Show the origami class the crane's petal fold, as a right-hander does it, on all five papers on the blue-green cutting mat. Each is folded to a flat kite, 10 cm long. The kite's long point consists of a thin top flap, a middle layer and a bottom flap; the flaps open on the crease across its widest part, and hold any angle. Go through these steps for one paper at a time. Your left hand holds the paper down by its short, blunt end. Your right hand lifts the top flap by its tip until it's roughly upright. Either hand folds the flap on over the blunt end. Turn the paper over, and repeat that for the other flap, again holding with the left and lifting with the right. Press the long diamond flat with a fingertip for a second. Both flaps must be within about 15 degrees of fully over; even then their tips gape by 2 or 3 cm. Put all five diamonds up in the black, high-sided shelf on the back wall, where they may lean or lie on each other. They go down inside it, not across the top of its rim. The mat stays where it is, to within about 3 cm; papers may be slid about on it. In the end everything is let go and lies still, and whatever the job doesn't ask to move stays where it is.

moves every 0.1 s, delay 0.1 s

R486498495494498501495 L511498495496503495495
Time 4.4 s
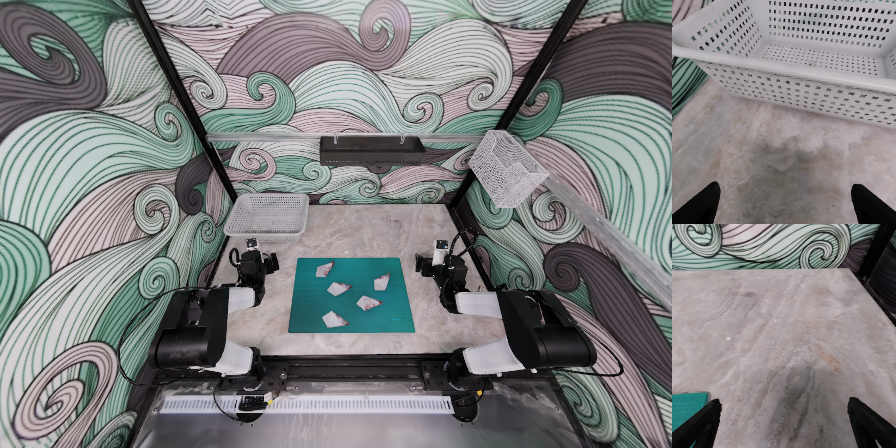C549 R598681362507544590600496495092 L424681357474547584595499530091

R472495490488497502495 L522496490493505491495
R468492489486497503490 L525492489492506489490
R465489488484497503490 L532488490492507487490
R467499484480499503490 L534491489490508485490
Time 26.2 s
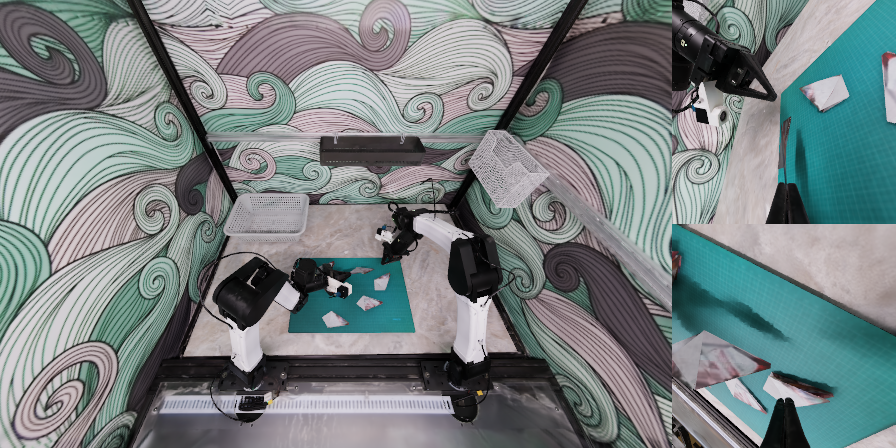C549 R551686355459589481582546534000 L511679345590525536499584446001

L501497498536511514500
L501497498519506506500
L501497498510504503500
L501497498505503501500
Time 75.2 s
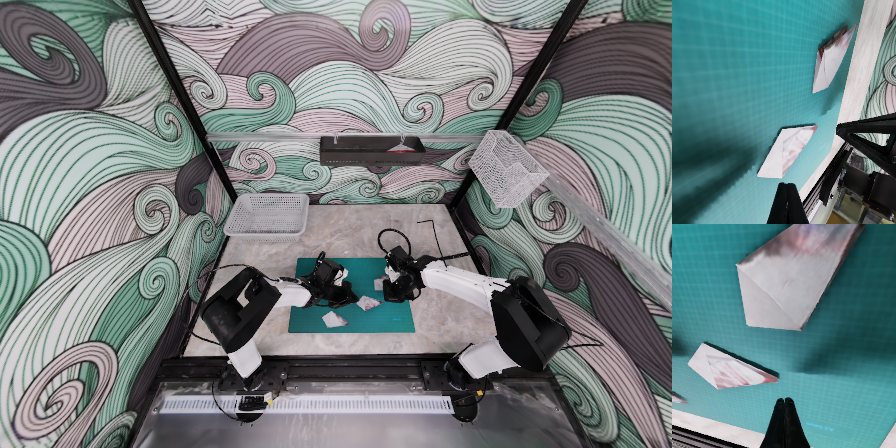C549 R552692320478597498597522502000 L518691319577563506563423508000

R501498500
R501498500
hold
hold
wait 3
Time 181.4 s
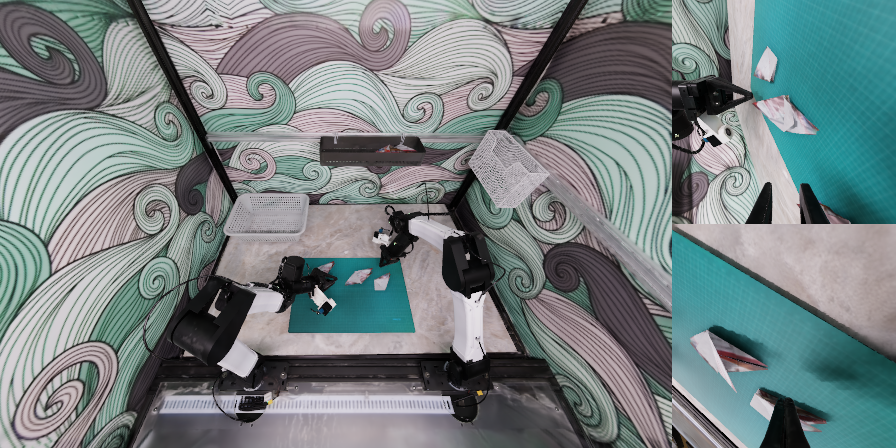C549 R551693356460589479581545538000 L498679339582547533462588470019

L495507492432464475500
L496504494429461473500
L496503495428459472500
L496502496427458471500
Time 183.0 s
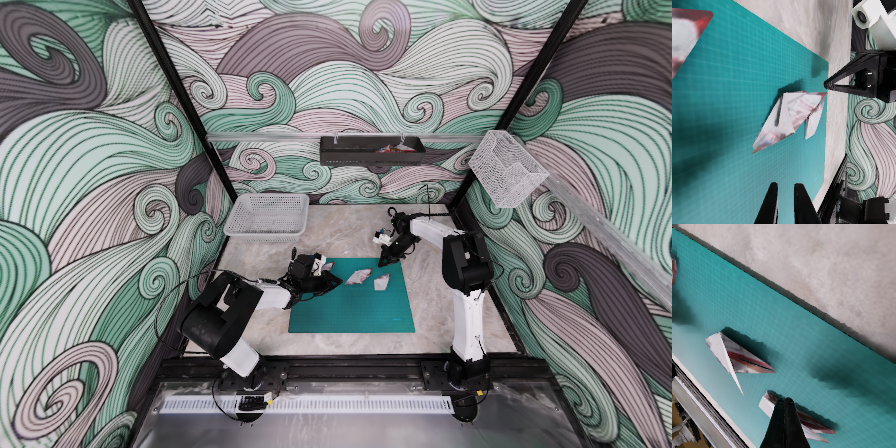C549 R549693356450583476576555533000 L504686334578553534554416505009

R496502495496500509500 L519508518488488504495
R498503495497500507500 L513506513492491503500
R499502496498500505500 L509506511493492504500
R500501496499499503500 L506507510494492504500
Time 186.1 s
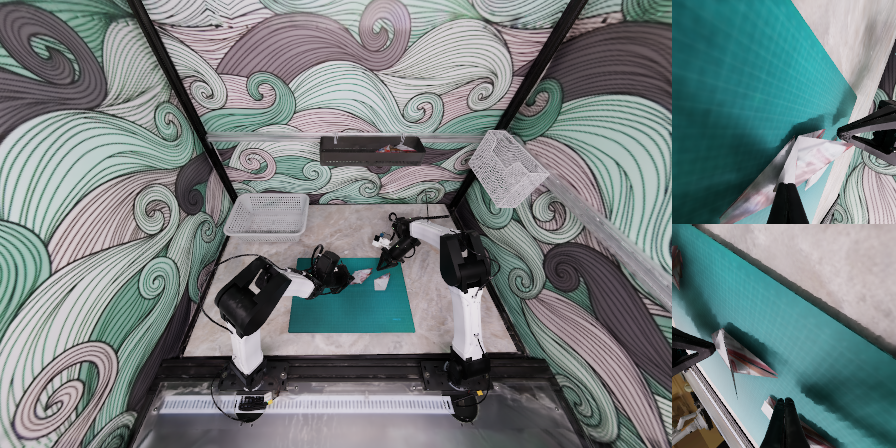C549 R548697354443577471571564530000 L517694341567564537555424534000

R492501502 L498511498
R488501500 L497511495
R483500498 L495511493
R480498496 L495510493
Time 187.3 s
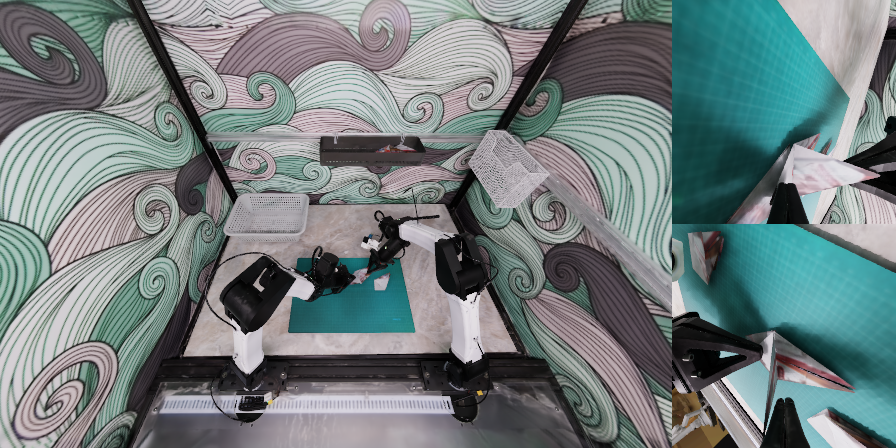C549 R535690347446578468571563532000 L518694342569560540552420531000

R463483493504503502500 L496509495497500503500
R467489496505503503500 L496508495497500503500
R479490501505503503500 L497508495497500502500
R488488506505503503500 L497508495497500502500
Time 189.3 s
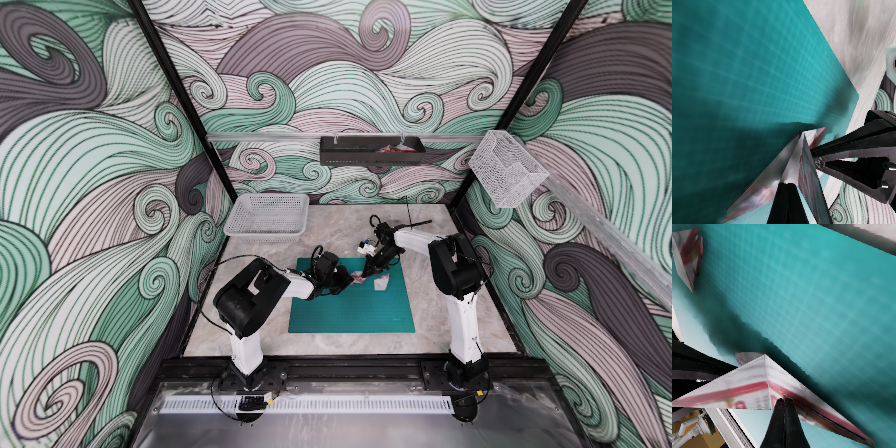C549 R532698346444577470570564531000 L515694338565567535557426537000

R499504505 L496458505508501495500
R500504506 L503450515511501492540
R500503505 L506447519513501490540
R500503504 L508446520513501490530
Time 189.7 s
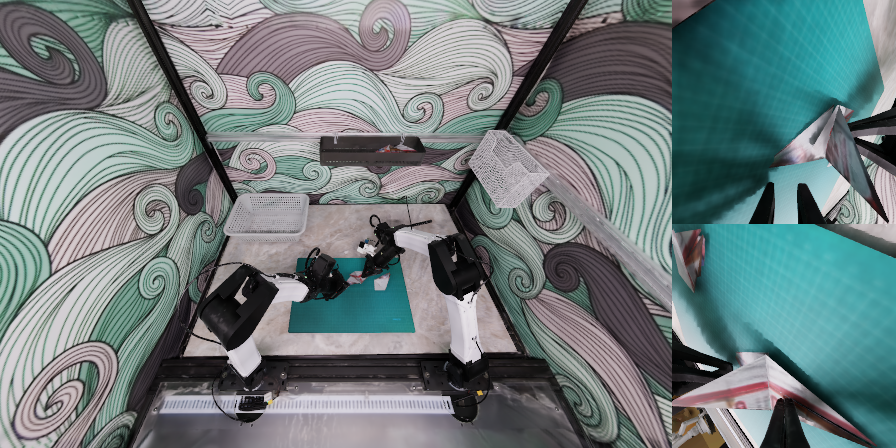C549 R532698346443576470570564531000 L510693332561573530561432542027

R501503504 L508447519513501490507
R501503504 L510448520514501490500
R502503504 L511446522515501489500
R501503503 L512444523515501488500
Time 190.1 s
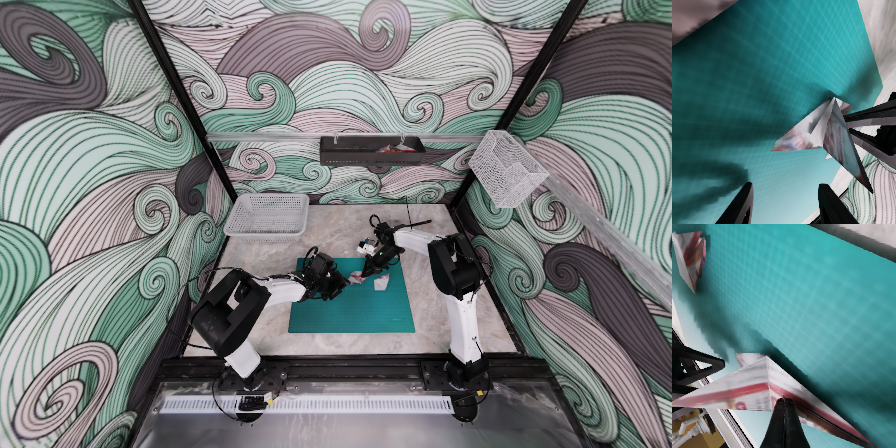C549 R532698347443576470570565531000 L509691331560575529561434543045

R502503504 L512444524515501488500
R501503503 L513445525515501488500
R502503504 L514447526516501488500
R501503503 L515448526516501488500
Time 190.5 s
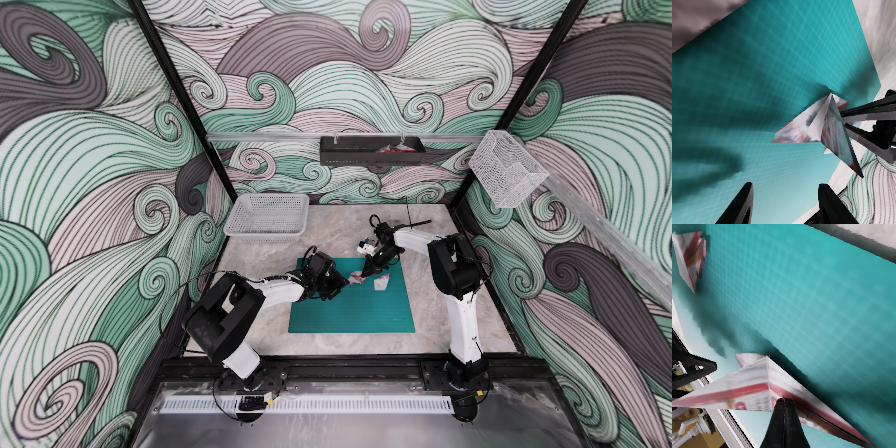C549 R532698347443576470570565531000 L508689330560575528562435544045

R502503503 L515449526516501488500
R502503503 L516449526517501487500
R502503503 L516449527517501487500
R502503503 L515453525516501488500
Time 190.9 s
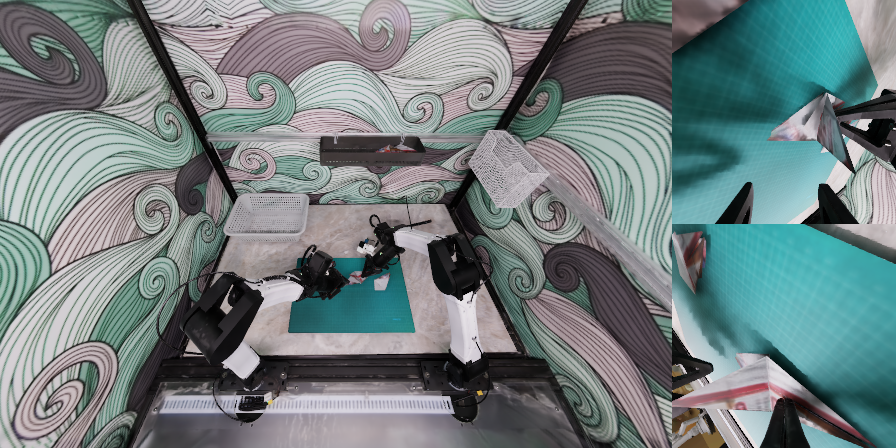C549 R532698347443576470570565531000 L508686331561574530561433543045

R501503503 L512466519512501491500
R502503503 L508482511508501494500
R502503503 L504494505504501497500
R502503503 L502498502
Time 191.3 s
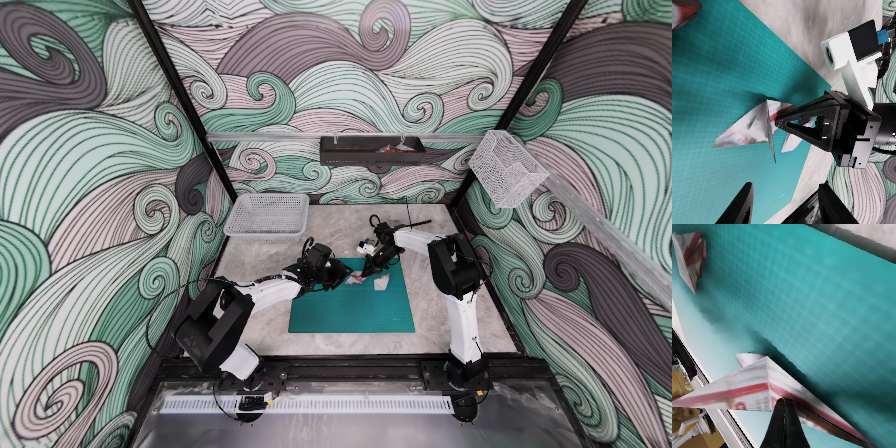C549 R532698347443576470570565531000 L511677337567565537555424534045

R501503503
R501503503 L499503499
R502503503 L499504499
R502503503 L499504498
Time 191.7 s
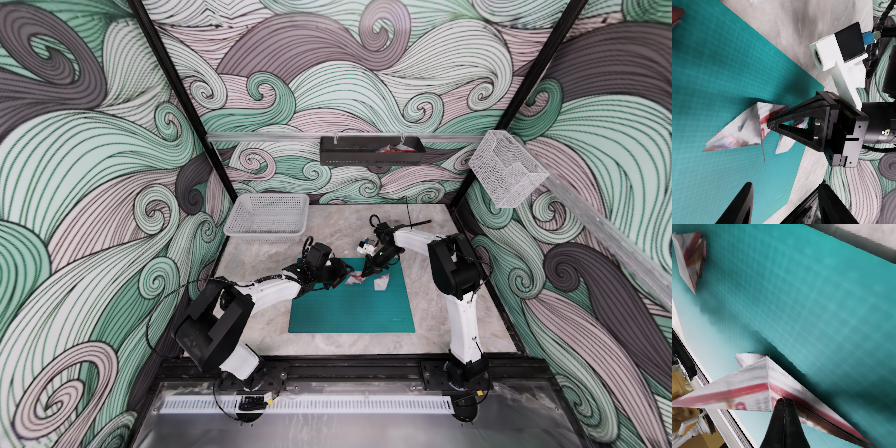C549 R532698347443576470570565531000 L512676337568563538554422532045

R502503503 L499504498
R502503503 L498505498
R502503503 L498505498
R501503503 L499504498
R501503503 L499503499
R502503503 L499502499
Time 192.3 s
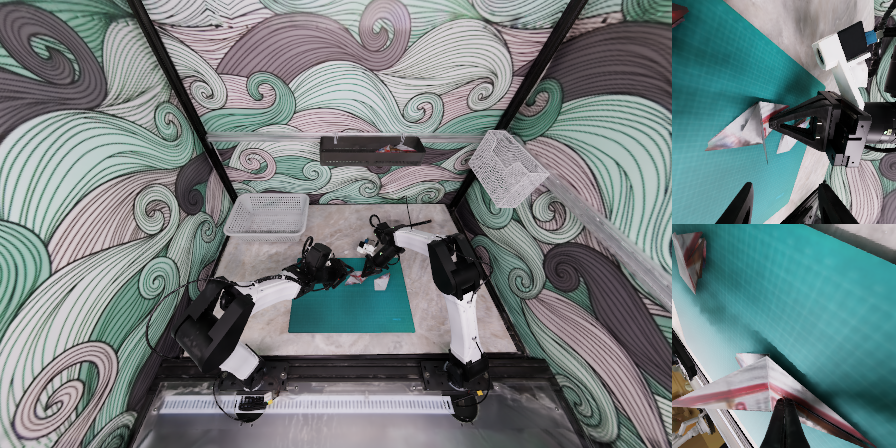C549 R531698347443576470570565531000 L511677337568563538554422532045

R502503503 L499502499
R502503503 L499502499
R502503503
R502503503
R501503503
R501503503 L504509502
R502503503 L508517505
R502503503 L512523507
R502503503 L515524508
R501503503 L508516507503499497500
R502503503 L503509503505499494500
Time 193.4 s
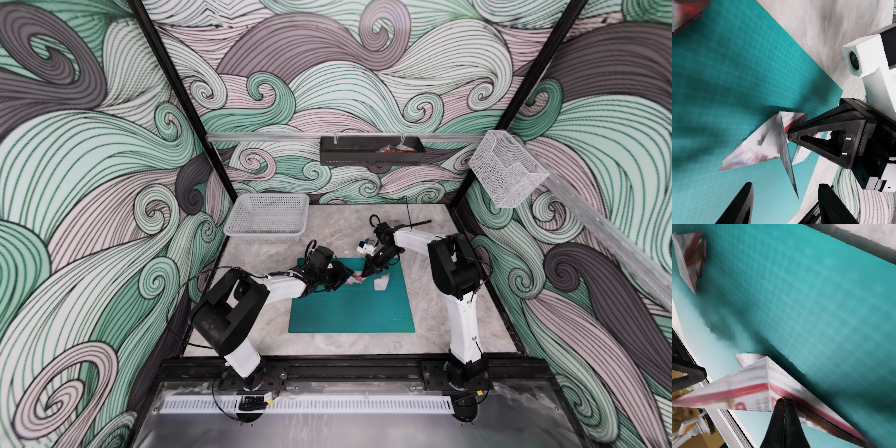C549 R531698347443576470570565531000 L513685338566566536556425535045

R502503503 L499507501506498491495
R502503503 L499508500505499490495
R502503503 L502509503505499490490
R502503503 L503506505505499490490
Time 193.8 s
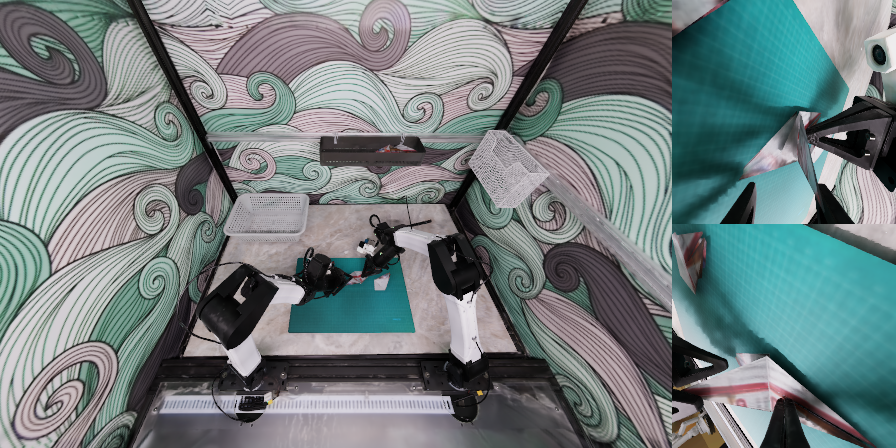C549 R531698347443576470570565531000 L511691336569562538552421533039

R502503503 L505502506506499490490
R501503503 L505498506505500492491
R501503503 L504500504503500494490
R502503503 L502502503502500495490
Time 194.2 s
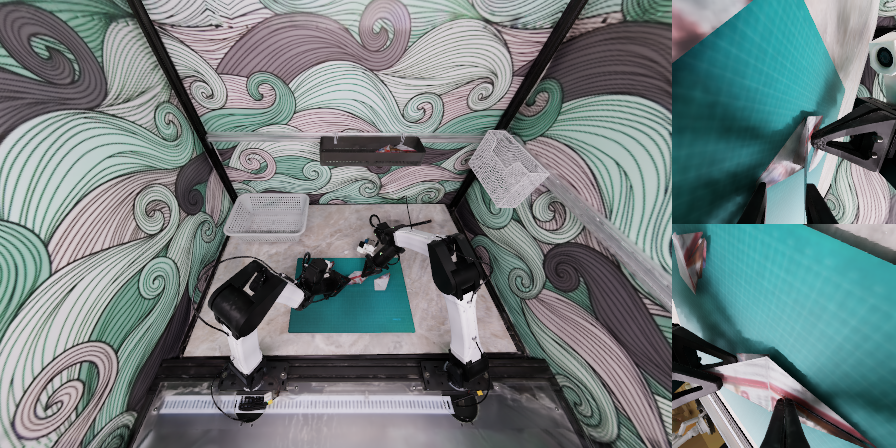C549 R531698347443576470570565531000 L511694337573555540547417529024

R502503503 L502504502502499494490
R502503503 L501506502502499494492
R502503503 L501506501501499495500
R502503503 L499507501
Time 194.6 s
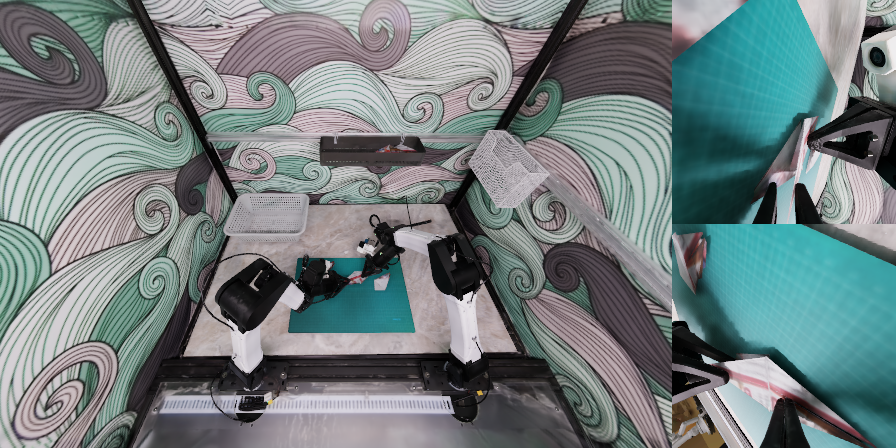C549 R531698347443576470570565531000 L512694337576550542543413525012

R502503503 L498507500
R501503503 L498507499497499500500
R502503503 L498507499497498501500
R502503503 L498507499497498501500
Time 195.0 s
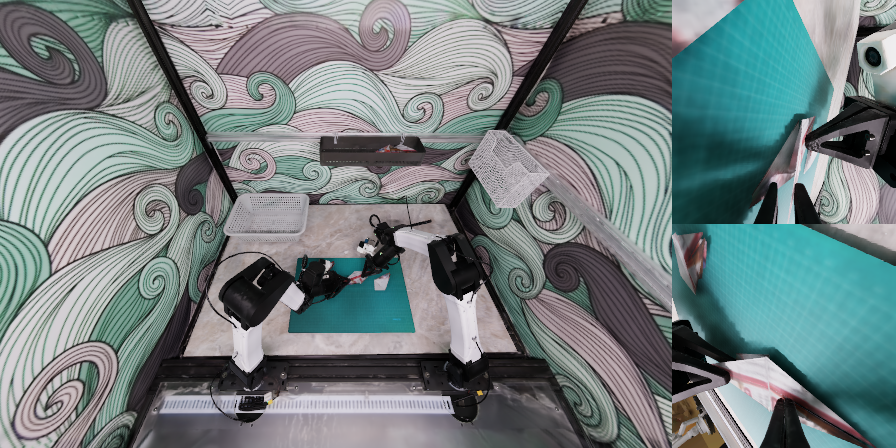C549 R531698347443576470570565531000 L512695338577548542541412524011

R502503503 L498507499497499501500
R502503503 L498507499
R502503503 L498507499
R502503503 L498507499
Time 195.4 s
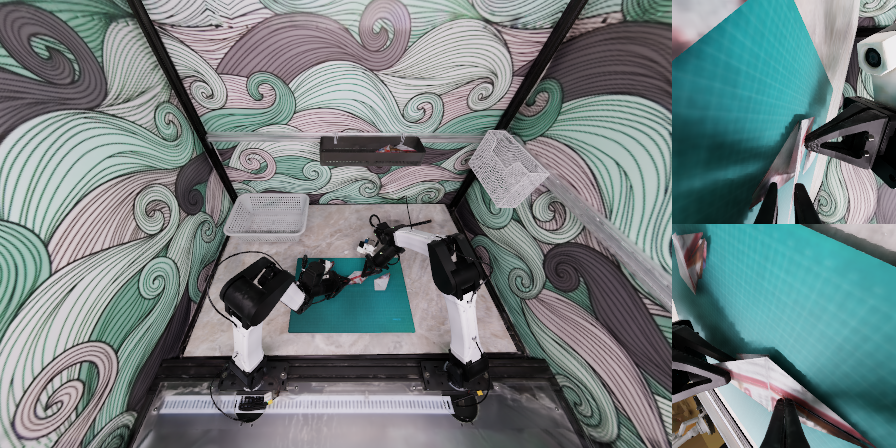C549 R531698347443576470570565531000 L512695338577547542540412525011

R502503503 L498506498
R502503502 L498506498
R502503503 L498506498
R502503503 L498506498
R502503503 L498506498
R502500503 L499499499500499497500
R503497504 L501493501503499492500
R504495505 L502486501505499487500
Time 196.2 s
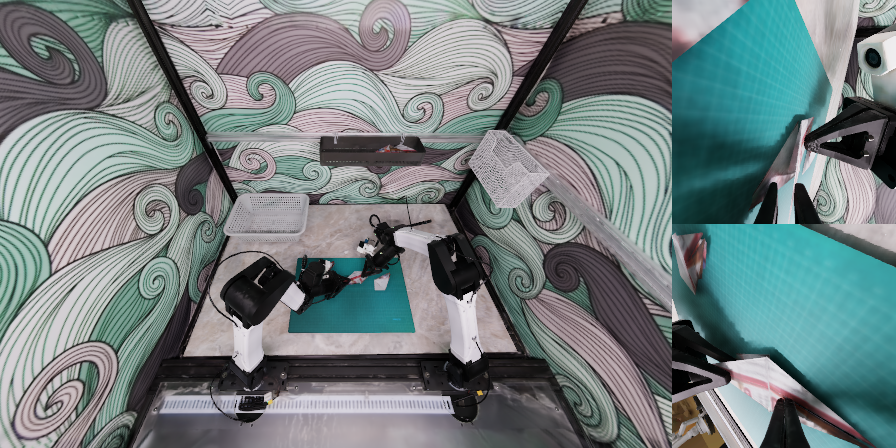C549 R531698347443576470570565531000 L512695338578546543539411525011

R505492505 L504480502508500484500
R505493503 L504480502507500487500
R505493500 L503480503506501490500
R504493498 L503482502505501493495
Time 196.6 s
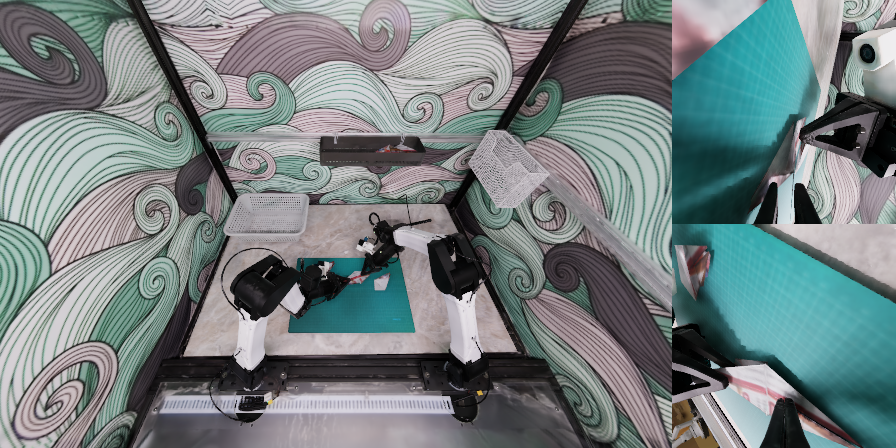C549 R531698349443578472570563534000 L513695338581538545530408524011

R504493498 L503483502506501495495
R504493498 L504483502506501495495
R504493498 L503485501506501496500
R502493497 L503487501505501496500
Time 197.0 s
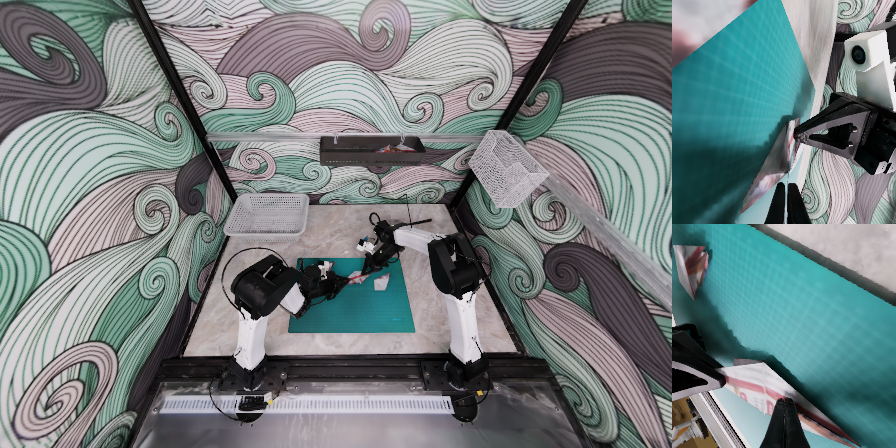C549 R532698349444578472570563534000 L513693338582536546528407523001

R500493497 L502490501504501497500
R499493498 L503490501503501497500
R498494500 L503490502503501498500
R509487507 L502487502503501498500
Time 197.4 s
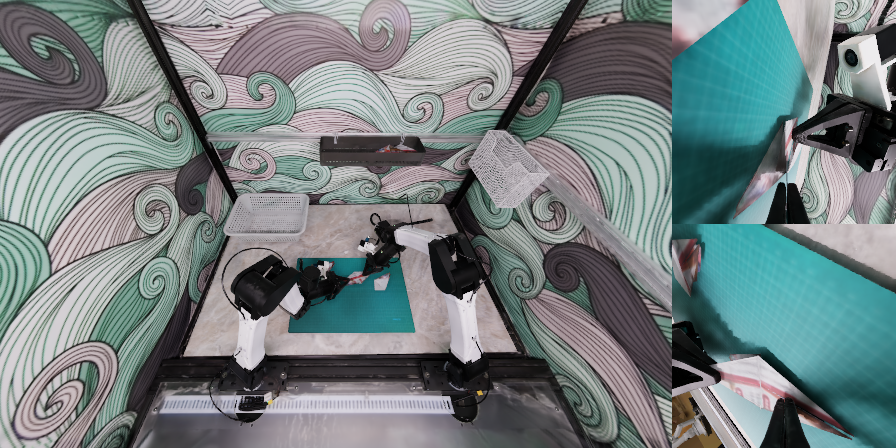C549 R533698348445578470571562532000 L513693338582535546527406523001

R521480513 L502483502503501498500
R527478515 L502481502503501498500
R534480514 L497471501504502497500
R536484510 L492465499503503497500
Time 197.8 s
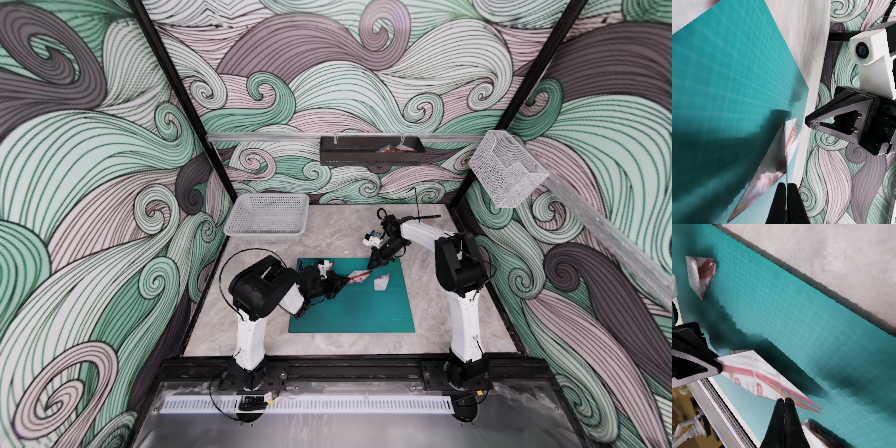C549 R539692354443578473571563533000 L513691338583533546526406521001

R535486508 L489462497503503497500
R525488503497502505500 L485461495502504497500
R514490497496507509500 L482463493501505497500
R504494492495507510500 L483473493500505498500
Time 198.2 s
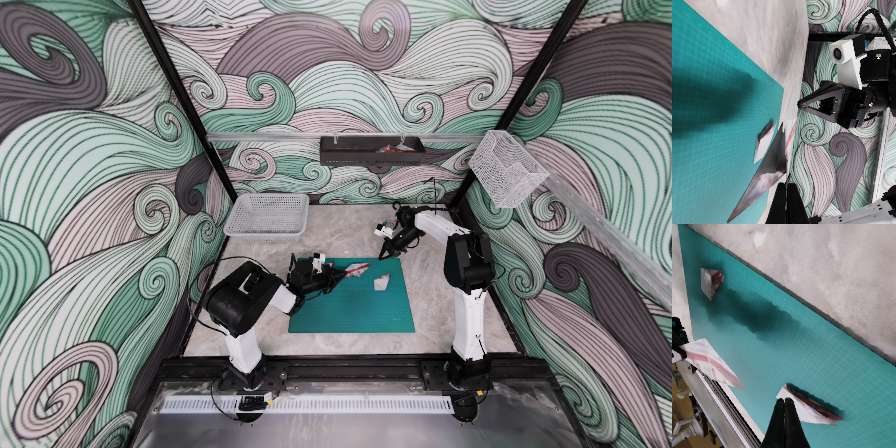C549 R549686359441578477570563533000 L509678339584527546521404517001

R493486492497510514540 L480474492501506498500
R486475498501513517540 L478474490500507498500
R485473500502513517523 L480477490500507499500
R483472503503514518500 L479473490502507498500
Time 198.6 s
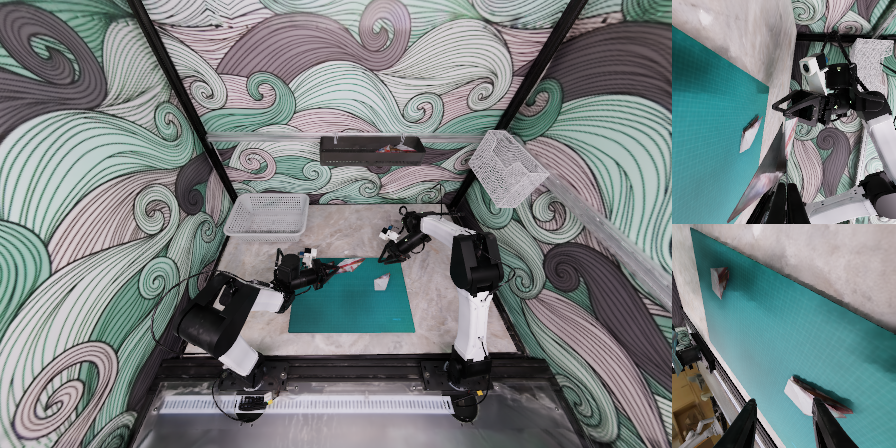C549 R550685355433571478567571523040 L501669339586523545518403516001

R482474504502515519500 L477474489501508498500
R484479502501513517500 L479478490501507498500
R481476503502515519500 L489484491501506499500
R479474503503517521500 L500492491501506500500
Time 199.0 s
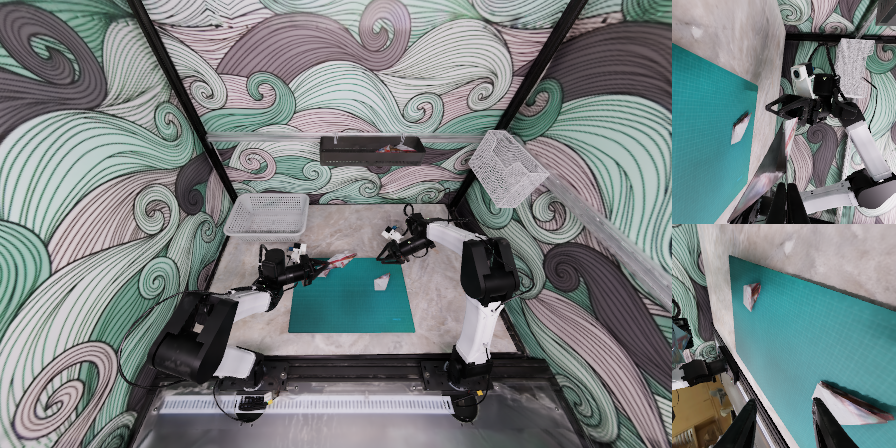C549 R546680354422562488560579515040 L493662338588520543515402514001

R476472500503519523500 L503495493500505500500
R474468503504519524500 L502494497502503500500
R470466505506518525500 L502493498502503500500
R469464505507518526500 L502492499503502500500
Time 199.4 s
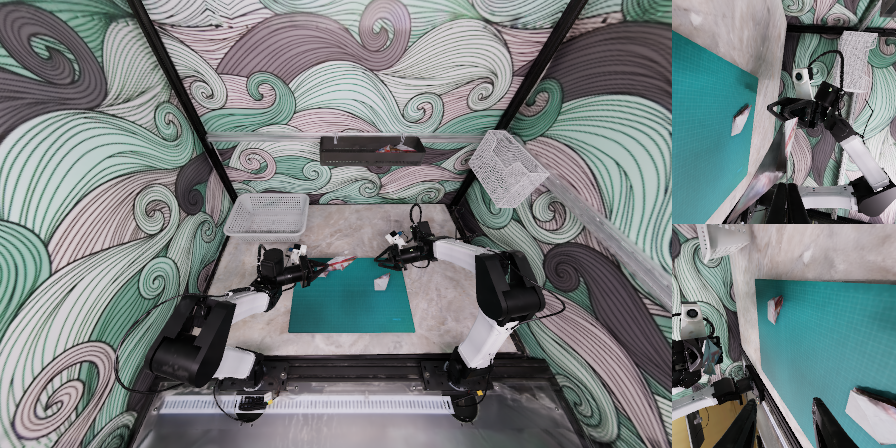C549 R541677349413549504549587502040 L493662336590520540515402516001

R470463503507518526500 L501492500503501500500
R471460502508519526500 L501492501503501500500
R473460501509519525500 L501494501
R477460501510519524500 L501497501
